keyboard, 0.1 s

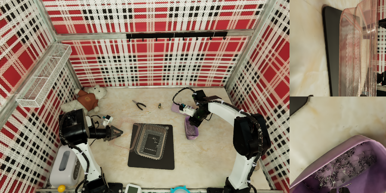R 264 821 500, -16 98 11, 63 1 78, 7. L -176 850 452, 91 39 17, 41 -91 -11, 47. Camera 899, -2 75 66, 100 3 0

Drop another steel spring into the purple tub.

R> f3 x2
